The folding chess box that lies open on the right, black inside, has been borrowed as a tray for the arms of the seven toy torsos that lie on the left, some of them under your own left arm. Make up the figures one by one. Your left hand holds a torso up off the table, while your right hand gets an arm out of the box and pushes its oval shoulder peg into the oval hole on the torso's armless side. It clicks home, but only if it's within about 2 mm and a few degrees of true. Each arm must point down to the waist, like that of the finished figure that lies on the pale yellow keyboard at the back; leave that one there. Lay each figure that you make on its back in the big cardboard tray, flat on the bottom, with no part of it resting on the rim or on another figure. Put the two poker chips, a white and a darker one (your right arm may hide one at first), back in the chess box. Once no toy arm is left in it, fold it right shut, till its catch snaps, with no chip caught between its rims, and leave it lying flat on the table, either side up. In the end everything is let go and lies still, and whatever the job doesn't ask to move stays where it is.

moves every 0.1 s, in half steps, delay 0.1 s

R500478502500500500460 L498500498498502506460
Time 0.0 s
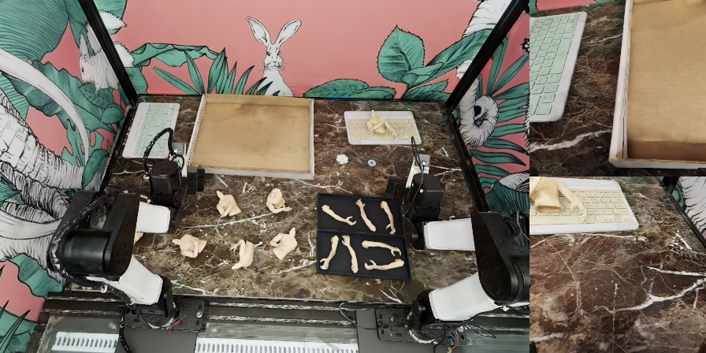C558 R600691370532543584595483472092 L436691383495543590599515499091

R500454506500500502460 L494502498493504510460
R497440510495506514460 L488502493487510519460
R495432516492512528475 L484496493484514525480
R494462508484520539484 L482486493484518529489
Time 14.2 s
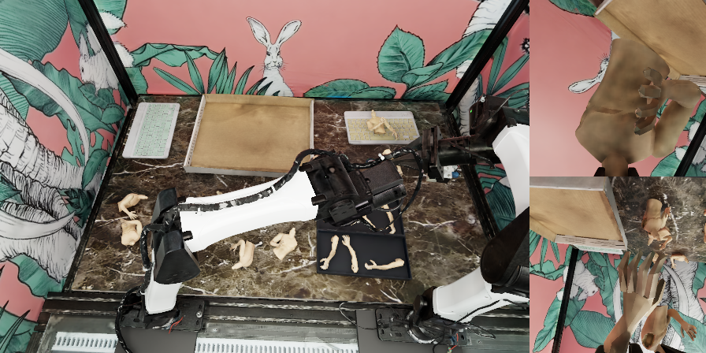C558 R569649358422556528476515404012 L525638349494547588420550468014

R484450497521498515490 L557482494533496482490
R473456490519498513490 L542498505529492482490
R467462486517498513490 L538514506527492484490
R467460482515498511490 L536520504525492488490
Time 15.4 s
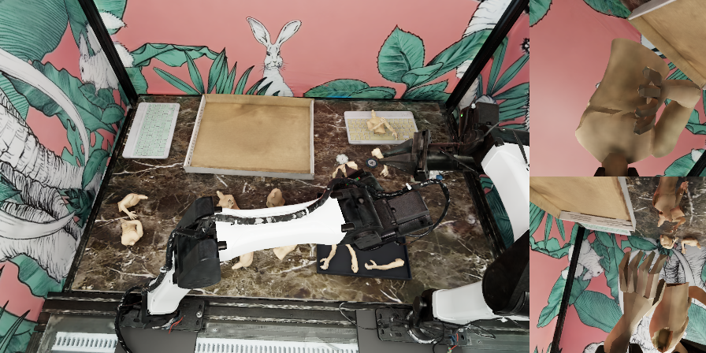C558 R561648357418546534473520406012 L539644347499535594421558477014

R477476481508498502490 L515470511515492491490
R481474481508498502490 L511472511515492491490
R489472485508498502490 L507472508515492491490
R493472486508498501490 L505472508515492491490
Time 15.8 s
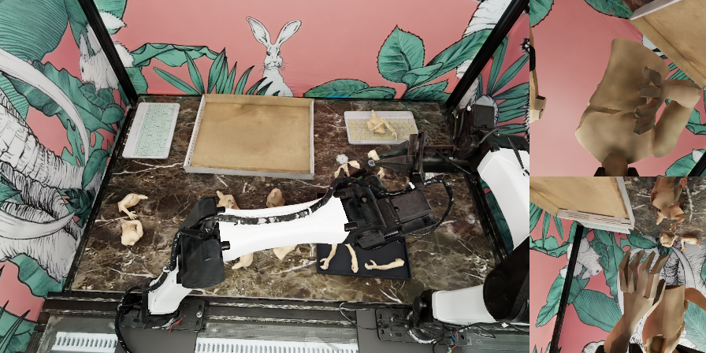C558 R559649356418545534472520406012 L540643347499535594422558477014

R493474486508498501490 L505472508515492491490
R493474486508498501490 L505472508515492489490
R493474486508498501490 L505476508513494491490
R493476486506498500490 L504482506511496491490
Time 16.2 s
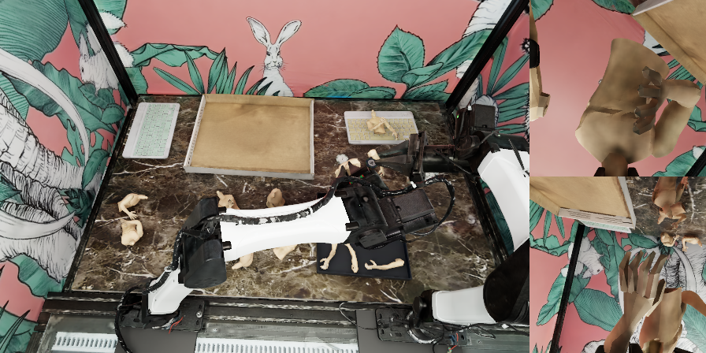C558 R559648356418545535472521406012 L540642347498532595422559478014

R495484490 L504488504506496492490
R496494494 L502494502
R498498498
hold
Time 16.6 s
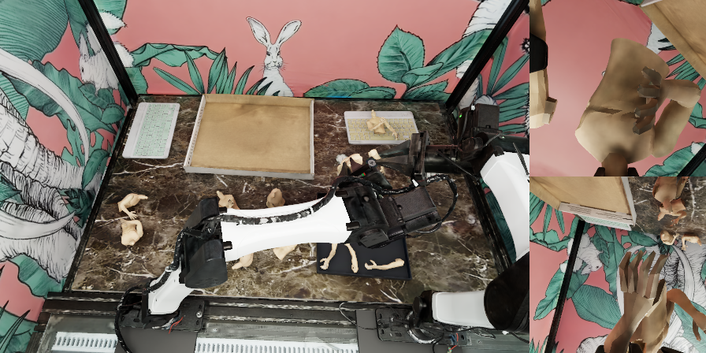C558 R559646355418545535473523407012 L541640348497529596425563479014

hold
hold
R500496502
R500496502
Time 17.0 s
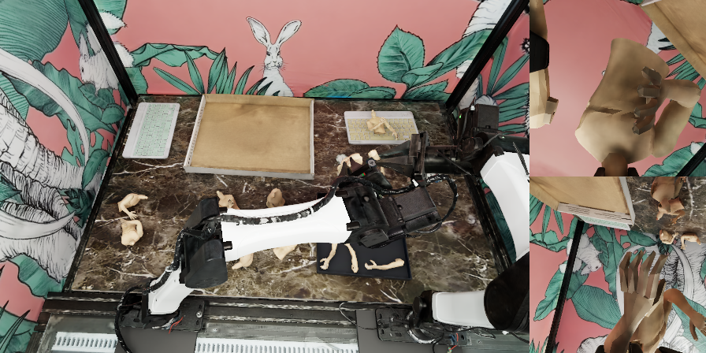C558 R558646355418545535473522406012 L541639348497528596425563479014

R500496502
hold
hold
hold
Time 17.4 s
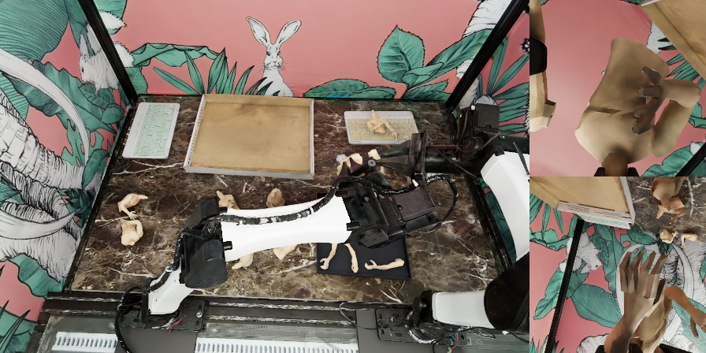C558 R558645355417544535473523407012 L540640348497528596425563479014

hold
hold
R496504502502500498490
R490506503502500496490
R488506505504500494490
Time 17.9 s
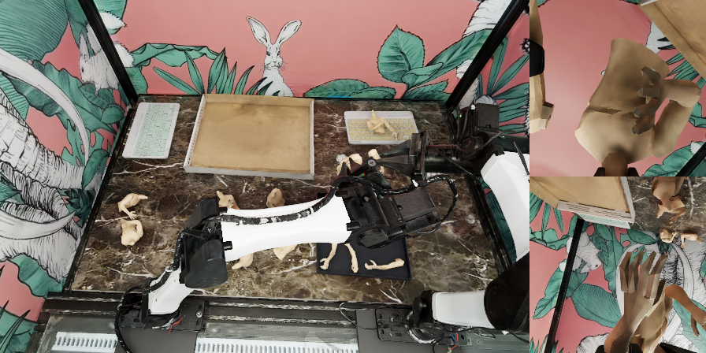C558 R558645355417544535473523406012 L540640348497529596425563479014

R494508504502502494490
R502510504502504494490
R506510502502506494490
R506510502502506494490
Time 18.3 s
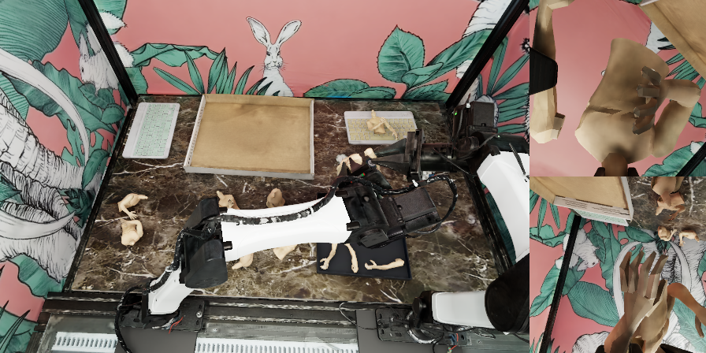C558 R556644355416543534475524406012 L540640348497529596425563479014

R506512500500504494490
R506512498500504494490
R504512498
R504508498
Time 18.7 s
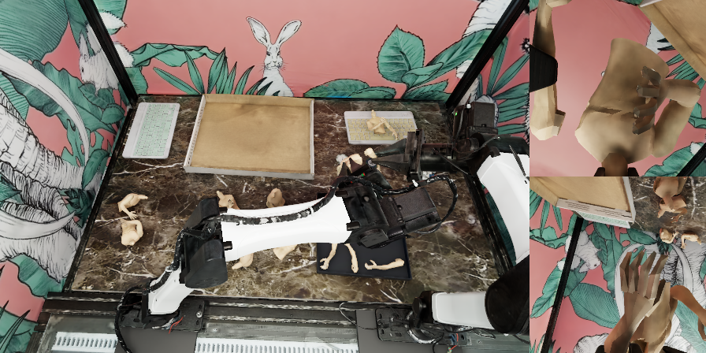C558 R556645355417544535474525407012 L540640348497529596425563479014

hold
hold
hold
hold
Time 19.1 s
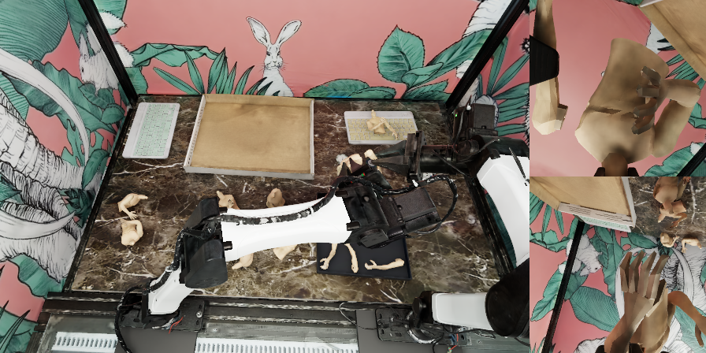C558 R556646355418546536473525407012 L540640348497529596425563479014

R500500500
R500502500498498500490
R496504498
R492506498
R488508495
R484510495
R486506497
R492502499
R496500502
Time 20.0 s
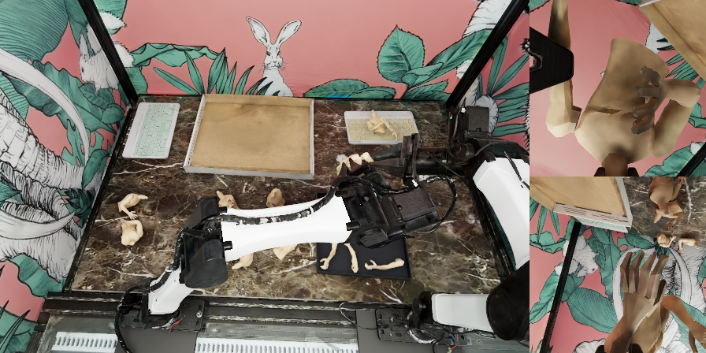C558 R555647354418546535474524407012 L540640348497529596425562478014

hold
hold
hold
hold
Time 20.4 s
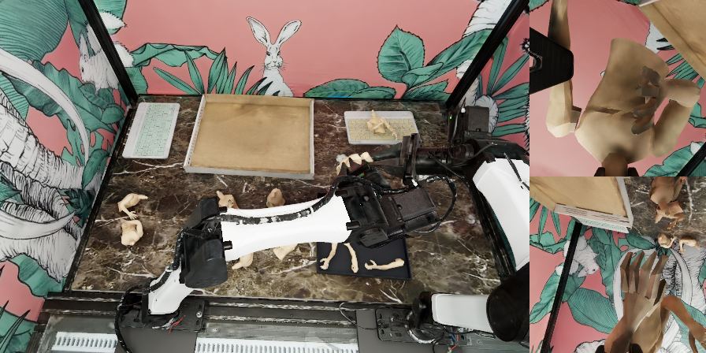C558 R555647354418546535474524407012 L540640348497529596425562478014

hold
L504498498
L504498498
L504498498
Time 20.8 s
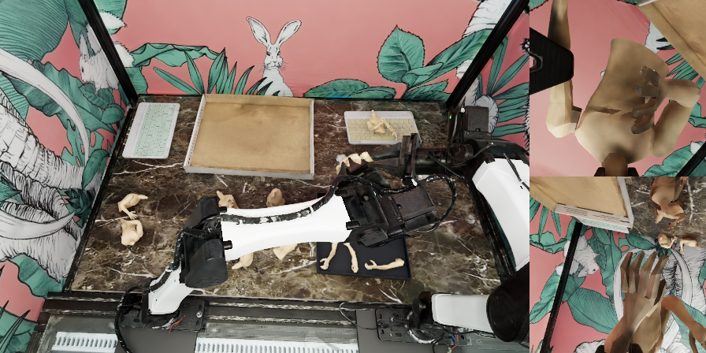C558 R554647355418546535474525407012 L540640348496529596425562478014

L504498498
L504498498
L504498498
R496500496 L504494498500502496490
R492502494498496502490 L506492498501502492490
R489504489496496502490 L516486499503500482490
R485508483492494501490 L526480500504500470490
R483510479490494501490 L536472500505500460490
R480514473488492503490 L546466501505502450490
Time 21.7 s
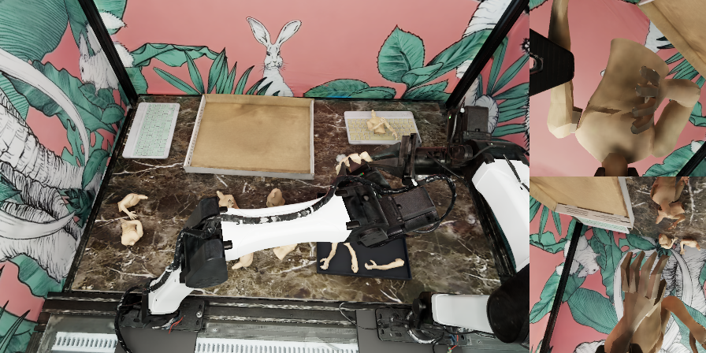C558 R554647355419546536474525407012 L540640348496529596424562478014

R474510468488488507490 L540460497505502452490
R466506466487484511490 L533454490503504454490
R464514460479482513490 L529460486502506464490
R461522457475482514490 L525466484504506470490
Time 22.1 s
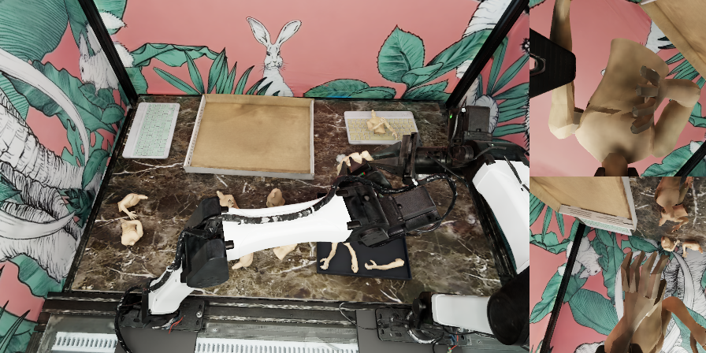C558 R555647355420547537473527408012 L540640349496528596425563479014

R468518464479484513490 L519472485502506476490
R474514472483486511490 L517478487501504480490
R477510477485488509490 L515480491499504480490
R481508481490490507490 L512482493499504482490
R485504485492492507490 L510484493499504486490
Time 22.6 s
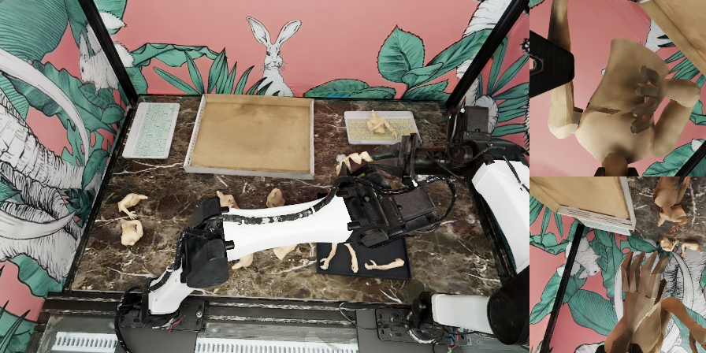C558 R554647355419547536473526407012 L540640349496528596424562479014

R489502489494494506490 L508488495499502488490
R492500494498496504490 L504492496499502492490
R494500496 L504494498499502492490
R494500494 L504494496499502492490
R494500494 L504494498499502492490
R494500494 L504494496499502492490
R494500494 L504494496499502492490
R494500494 L504494496499502492490
R494500494 L504494496499502492490
R494500496 L504494496499502492490
R494498496 L504494498499502492490
R494498496 L504494498499502492490
R496496496 L504492498499502492490
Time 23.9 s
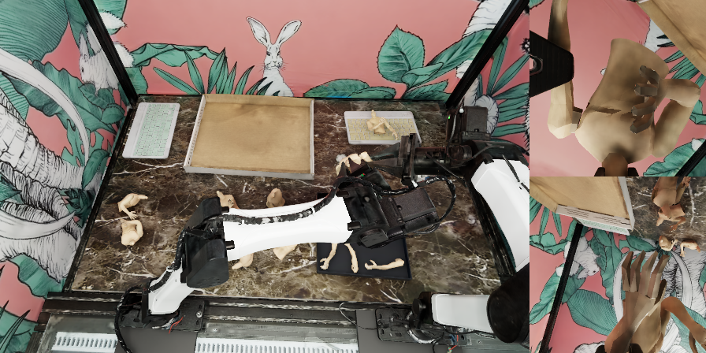C558 R554648355419547536474526407012 L540641349495528596424561479014

R496494498 L504490498499502492490
R496494498 L504490498499502492490
R496494498 L504490498499502492490
R496496498 L504492498500500494490
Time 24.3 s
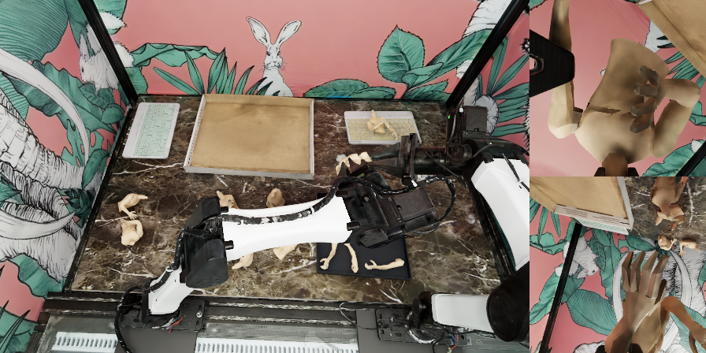C558 R554647355419546535474525407012 L540640348496528596424562479014

R496498498 L504494498
L504494498
L504496498
L504496498
L504496498
L504496498
L504496498
L504496498
L504496498
L504496498
R492502494500496502490 L502494496500502496490
R489504489498494502490 L500492494498502498490
R483506483494492504490 L510482495501502486490
R478512475490490503490 L522474493504502476490
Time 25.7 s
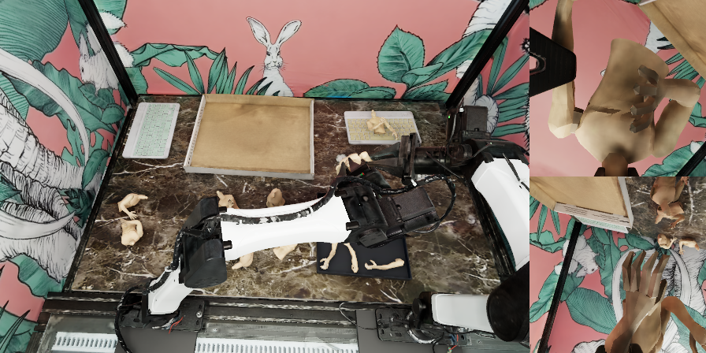C558 R554647355418546535475526407012 L540640348496529596425562479014

R472514468486488505490 L530464494504502466490
R468518460482486507490 L540456495507502454490
R466514460484486507490 L539452492505502454490
R464510460485484509490 L535450492505504454490
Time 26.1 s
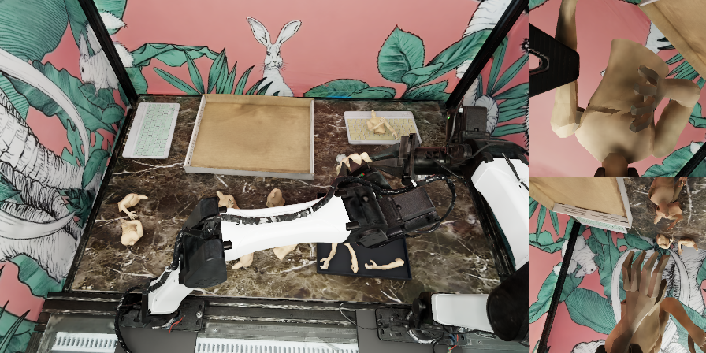C558 R554647354418546534475526407012 L540640348497529596426563479014

R465512458479486513490 L529452490504504462490
R461516455475484514490 L525452486506504464490
R461520455475484512490 L525458486506504466490
R463526456473486512490 L523462487506502468490
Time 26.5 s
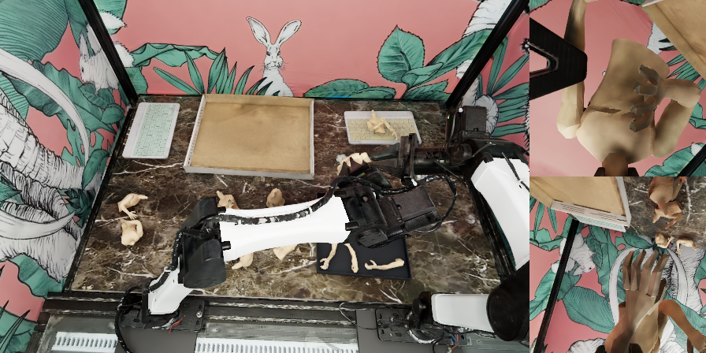C558 R553647354417545533476526406012 L540639348497529596425563479014

R466522460477488509490 L529462492506502464490
R470518464482490505490 L532462494505502460490
R476516470486492505490 L526470496504500468490
R481512477488494503490 L520476497504500474490
R483512481490496503490 L516480497503500480490
R487510485492498501490 L514484499503500484490
R491508489494498500490 L510490499501500488490
R494506494496500500490 L506494500500500494490
R498504498498502498490 L502498500500498498490
R498504500 L500500502500498500490
R498504500
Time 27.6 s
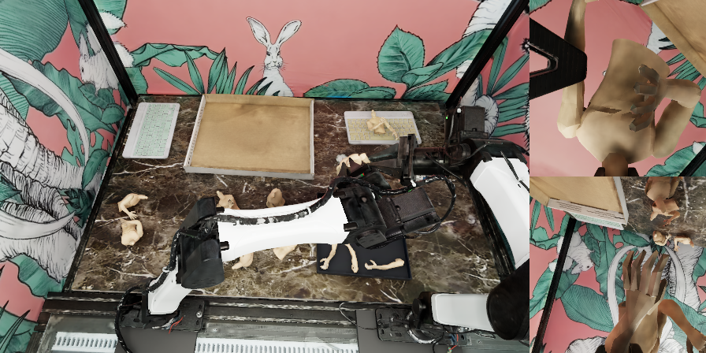C558 R553647354417545532477525406012 L540639348498529596424562480014

hold
hold
hold
hold
hold
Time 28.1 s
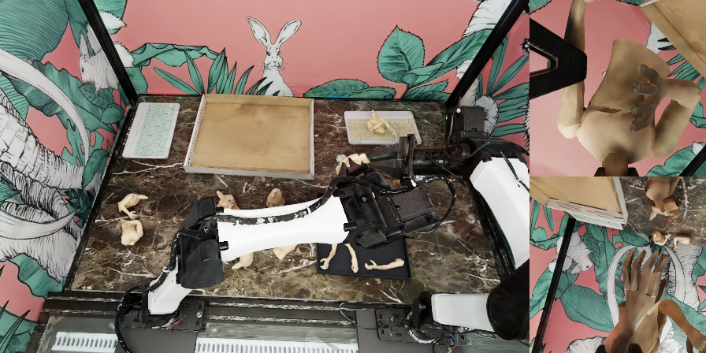C558 R553647354417545532477525406012 L540639347498529596424562479014

R502504502 L504502502
R502504502 L504502502
R502504502 L504502502
R502504502 L504502502
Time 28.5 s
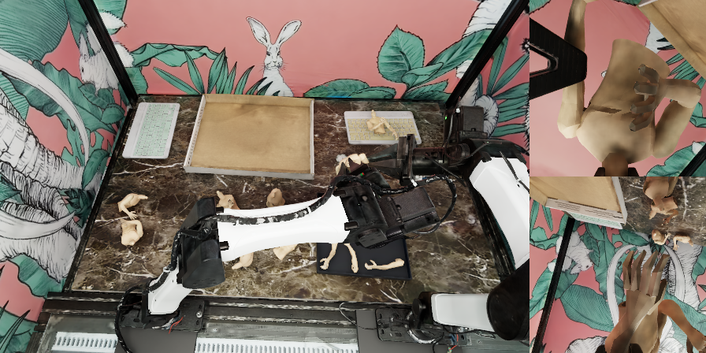C558 R552647354417545532477524406012 L540639347497530595424561479014

R502504500 L504502502
R502504500 L504502502
R502504500 L504502502
R502502502500502498523 L502502502
R500500502500500500523 L498500500500500500490
R502498500500500500518
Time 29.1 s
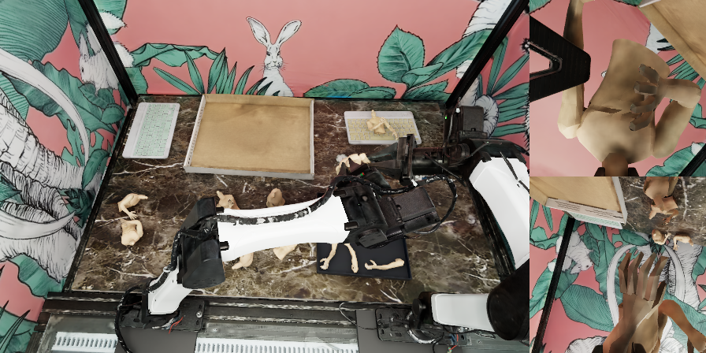C558 R552647353416545531478524405024 L541638347499530596426564479014

R516498507 L484508505499500516490
R526494506502506498500 L480512505499498520490
R534488504504506498500 L480512505499498520490
R546482499504506498500 L476514506499498520490
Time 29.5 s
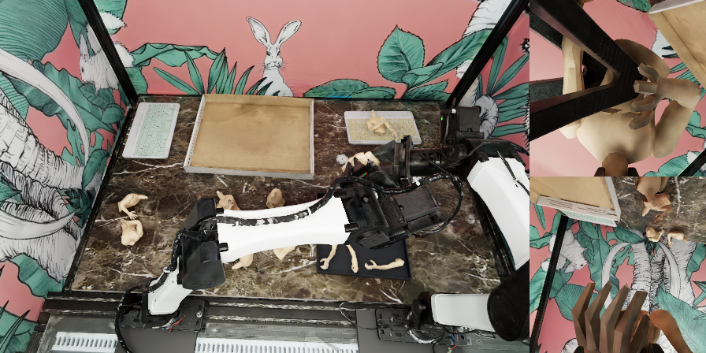C558 R551647352415545529479523405033 L542637347501529596430569480014

R554476495504504498500 L471516508501498522490
R567472492504504498500 L455526515500498524490
R573470487504502496500 L439534520500498526490
R555492489511496489487 L432522536493494516490
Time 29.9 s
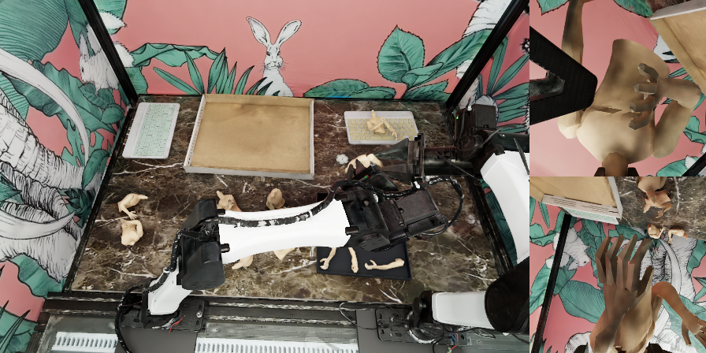C558 R557643351415544530478523405033 L543641346502530596430569480014

R535516492517486481487 L435500552486490499490
R518538497524478471493 L438488568481486485490
R518550505528474464500 L435492570477484479490
R521554511533472460500 L438494564474484474490
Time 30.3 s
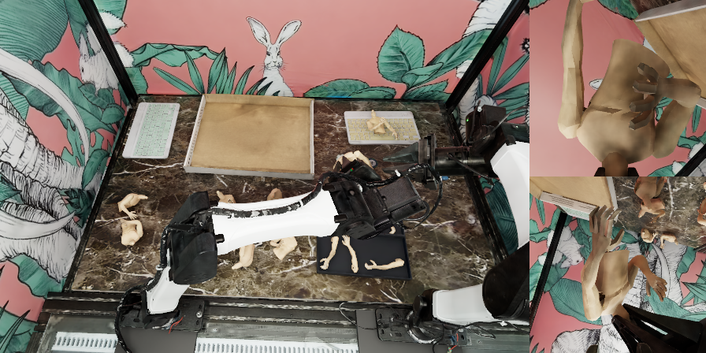C558 R560644349416546527486530406021 L538644354500535594435571473014

R525556514535472458500 L438494558472484472490
R527558514535470456500 L435496552472484472490
R529558512535468456500 L431502550470484474490
R529560514535466456500 L429508548469484476490
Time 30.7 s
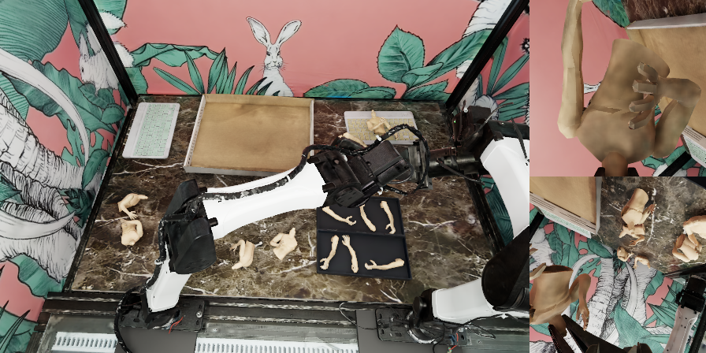C558 R560651349419555520507543410021 L534644365500546589455580459014

R533560514535464458500 L431508546467482476490
R533558514535462458500 L429510542468482474490
R533556514535462460500 L431516538468480474490
R533554514535460460500 L432532534463480478490
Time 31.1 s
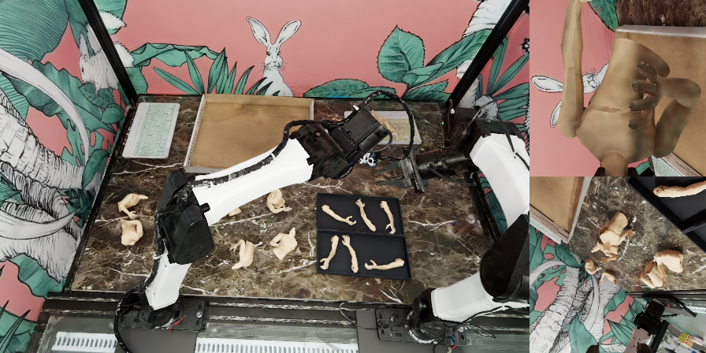C558 R560659349424564513530552420021 L528645374503556583477581446014

R535554514535460460500 L432536532463480478490
R537554514532458462500 L434542532463480478490
R537554514532458462500 L434558530459480479490
R537554514530456464500 L436568528457478481490
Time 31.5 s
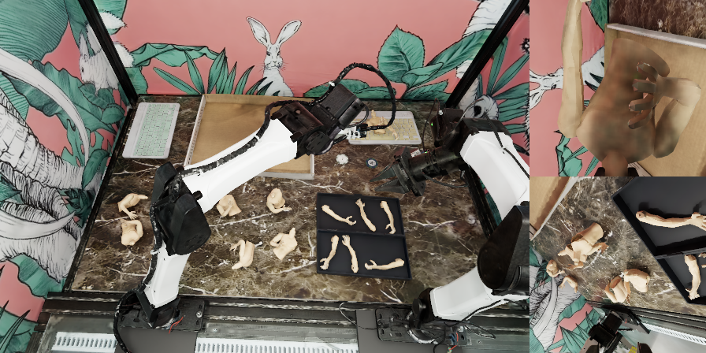C558 R560665349431572507552556436021 L522647382506565576500576435014

R537552514530454466500 L440574526457478483490
R539552512530454466500 L440584522455478485490
R539550514528452468500 L439592518453478485490
R539548512528452468500 L437596514451476485490
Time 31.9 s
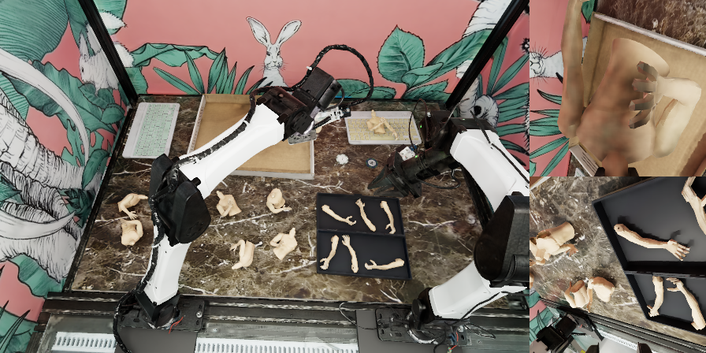C558 R561672349439579500571555456021 L516652390509574567521565427014

R539550512526452470500 L437594512451476485490
R541548513526450470500 L439596508451474487490
R541548513524450469500 L438598504449474487490
R541548511522448471500 L438598500449474487490
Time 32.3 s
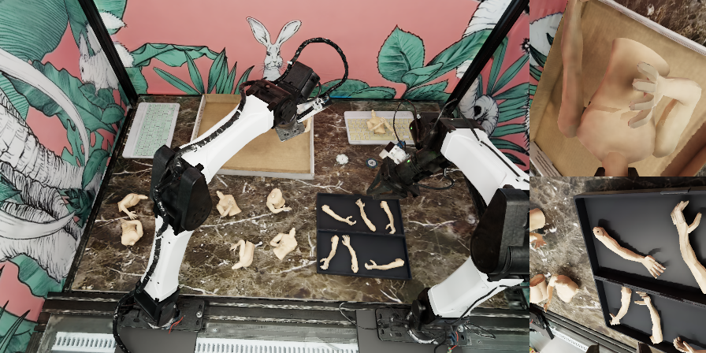C558 R562677348447585495584551481021 L510663397511582556540548422014

R541546511520448471500 L434598496449474487490
R543544511520448473500 L434596492449474485490
R543542511520448473500 L435594488449474485490
R543542511518446475500 L437596484449474485490
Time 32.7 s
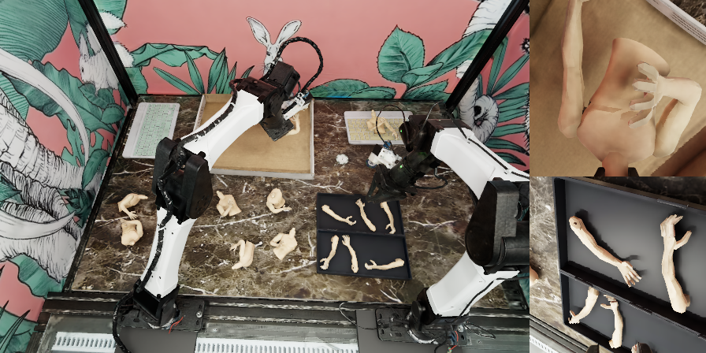C558 R564683348457590489590544507021 L503674402514589544557529423014

R543542511516446475500 L437598482449474485490
R542538509513452477500 L445600475455478489490
R541530511511460481500 L456596467460486493490
R539524510511468483500 L464590462466492496490
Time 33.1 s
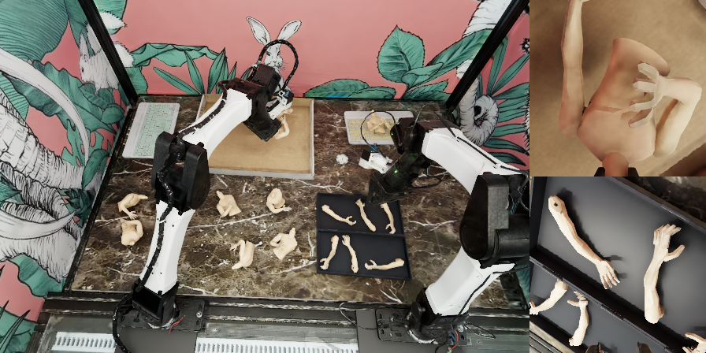C558 R565688347466593485587537532021 L497684405519592533571511430014

R537522510507474484500 L468584464470496498490
R535520510507480486500 L470572466472498500490
R533516510505488488500 L474566466476500502490
R531512510505494488500 L470562466478502505490
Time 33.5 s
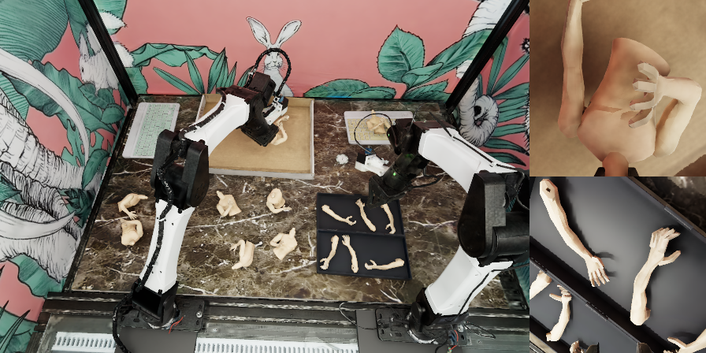C558 R566689347471594484583533544021 L496691405522593529574504433014

R529512510503498490500 L468560462478502507490
R529512510503500490500 L468558462479504509490
R527510510501500490500 L468558462479504509490
R524510507501500492500 L468560462479504509490
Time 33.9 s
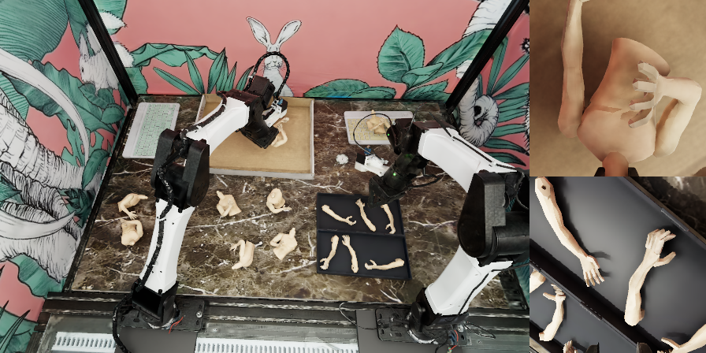C558 R567690348473595484583531546021 L497694405523593529574503433014

R518506505 L466558462477504509490
R514500505 L468552462479504509490
R508498504 L466548462477504509490
R502498502 L466544460477504511490
